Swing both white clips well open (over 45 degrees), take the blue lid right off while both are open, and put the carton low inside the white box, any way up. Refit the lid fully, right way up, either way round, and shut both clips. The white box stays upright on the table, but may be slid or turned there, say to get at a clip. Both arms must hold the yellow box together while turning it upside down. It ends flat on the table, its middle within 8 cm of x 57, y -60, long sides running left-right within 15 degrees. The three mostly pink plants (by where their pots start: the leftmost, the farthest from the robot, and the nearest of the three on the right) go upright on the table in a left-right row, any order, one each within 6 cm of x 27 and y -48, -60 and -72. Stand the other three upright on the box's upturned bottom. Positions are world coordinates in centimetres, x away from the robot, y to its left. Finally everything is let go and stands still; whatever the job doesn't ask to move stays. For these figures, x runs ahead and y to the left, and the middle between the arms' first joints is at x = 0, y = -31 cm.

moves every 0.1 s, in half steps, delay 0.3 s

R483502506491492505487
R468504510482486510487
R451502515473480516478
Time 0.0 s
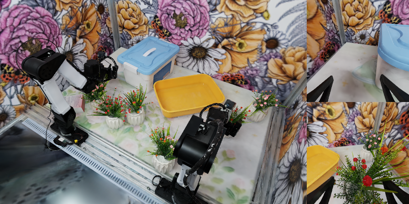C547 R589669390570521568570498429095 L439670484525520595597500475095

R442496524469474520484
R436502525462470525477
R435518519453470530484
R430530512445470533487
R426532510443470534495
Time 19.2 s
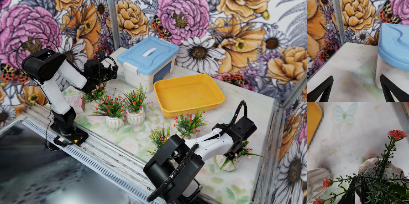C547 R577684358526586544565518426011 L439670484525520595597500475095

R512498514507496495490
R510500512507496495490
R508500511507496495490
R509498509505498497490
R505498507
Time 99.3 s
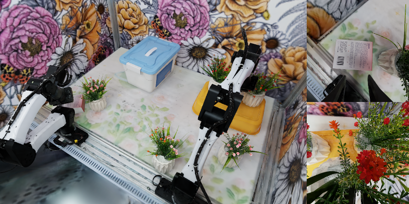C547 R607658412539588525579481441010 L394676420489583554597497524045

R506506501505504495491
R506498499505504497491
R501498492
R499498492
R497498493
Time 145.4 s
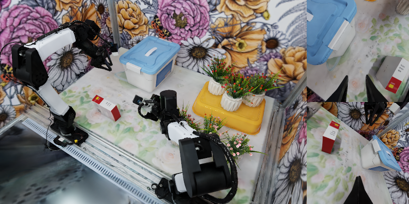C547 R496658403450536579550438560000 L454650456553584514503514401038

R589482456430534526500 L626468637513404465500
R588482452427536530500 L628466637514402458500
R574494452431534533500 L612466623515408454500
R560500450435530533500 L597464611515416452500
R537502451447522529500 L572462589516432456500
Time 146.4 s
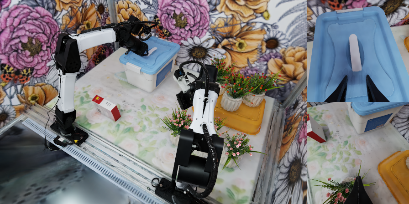C547 R531652397468573561587497550000 L491651488540574554579503439039

R487482490499496504500 L519466521516494488500
R489482490 L520466519516494488500
R491482493 L518470519514496490500
R493488495 L512476514511498493500
R495492495 L508484511507498495500
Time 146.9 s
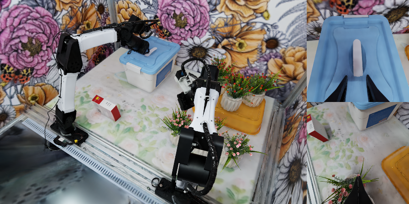C547 R530652396466574558587501550000 L492649490539571558582501443039

R496494497 L503494507
R498494500 L502502500
R500494500 L500506498
R500494500 L500506498
L500506498
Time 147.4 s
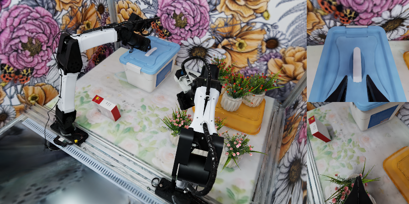C547 R529651395465574557586503550000 L493646492541566563583501445039

L500506498
L498504498
hold
hold
L508508513498502502500
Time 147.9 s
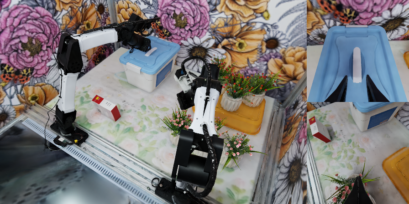C547 R529650395465574558586502550000 L494646492541567562583501445039

L518516527495502503500
L525526540491502505500
L527538540489502507500
L512548526489502508500
L500552514491502507500
L490548503493502505500
L492544501
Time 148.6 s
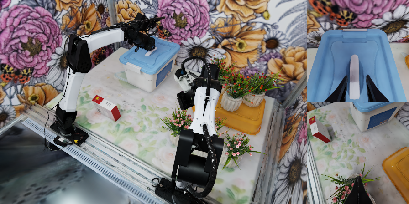C547 R529650395465574558586502551000 L500650499540568561583501444039

L492534501
L493512503
L493504503
L492506501
L492506501
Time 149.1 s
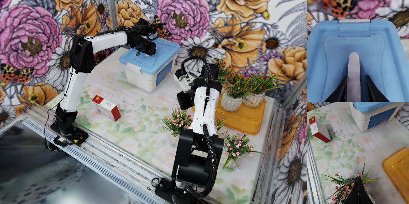C547 R529650395465574558586502551000 L500657499538570560583502444039

L492506501
L490504499
L490504497
L491506495
L491506495
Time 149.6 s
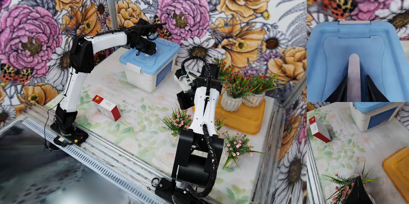C547 R529650395465574558586502551000 L500657500540569560583501444039

L491506495
L491506495
L493506495
L495506495
L497504495
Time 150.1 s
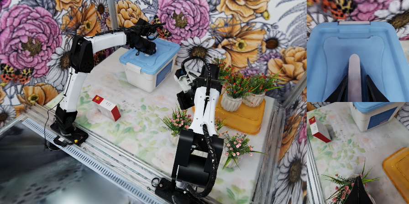C547 R529650395465574558586502551000 L500657500540569559582500443039

L497504495
L497504495
L498504498
L500504498
L500504498
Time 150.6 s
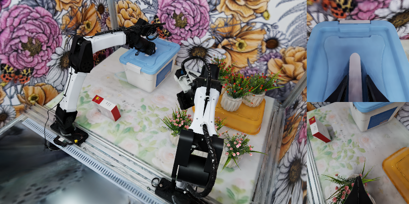C547 R529650395465574558586502551000 L499657500540570559582501443039

L500504498
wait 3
L500504500
L500504500500500502461
L500504500500500502461
L502504498498500500477
L504502499498502500478
L504502499498502500478
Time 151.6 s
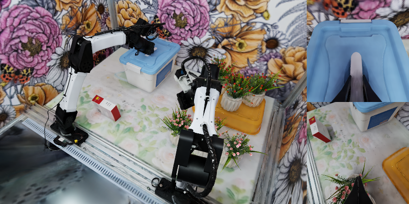C547 R529650395465574558586502551000 L499657500539570559583501444023

L504502501
hold
L504502501
L504502501
L504502501
L504502503
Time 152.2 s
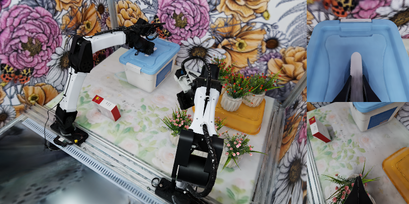C547 R529650395465574558586502551000 L499657499539571559583502444023

L504502503
L504502501
L504502501
L504502503
L504502503
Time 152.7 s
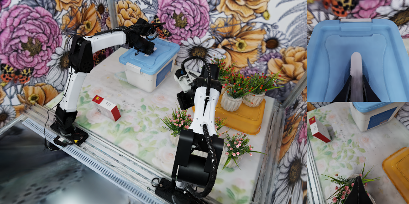C547 R529650395465574558586502551000 L499657499539571559583502444023

L504502501
L504502501
L504502501
L504502501
L504502501
L504502501
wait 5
L492500485
L482500467
L471500447500506500490
L461502434497510504490
L456500425497522506490
L458500423495532507490
L462500424495540507490
L466500425495546509490
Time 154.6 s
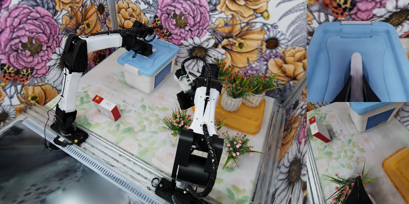C547 R529650395465574558586502551000 L496657494544567559580500440023

L468502427497548510490
L468502429497550510490
L470502427497552510490
L472502427497552510490
L472502425497552510490
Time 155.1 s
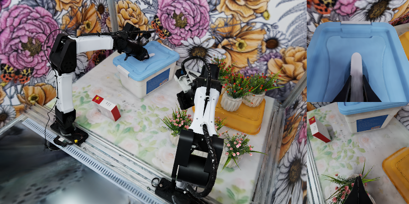C547 R529650395465574558586502551000 L493657484558568546563499422023

L473502423499554510490
L473502421499554510490
L475502422499554510490
L475502422499554510490
L475502422499556510490
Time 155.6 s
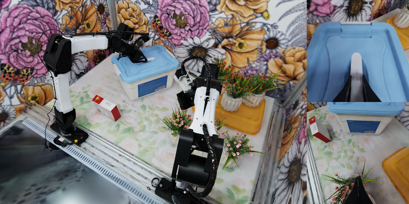C547 R529650395465574558586502551000 L491657476569567528538499408023

L476500424501556510490
L478500426501556510490
L482500431501554508490
L483500435501554508490
L485500435501554508490
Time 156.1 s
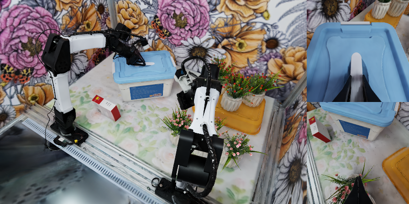C547 R529650395465574558586502551000 L490657466573568506509500400023

L487500437501554506490
L489498438501554506490
L488498440501554506490
L490498442501554506490
L492498442503552507490
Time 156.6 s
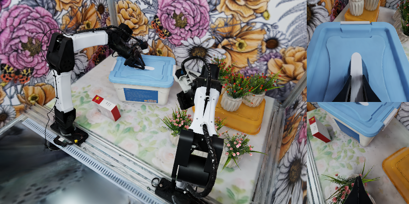C547 R529650395465574558586502551000 L490657459572568485479500402023

L491498448503542507490
L491498450503538505490
L490498454503536505490
L494498457503536505490
L493498463503530505490
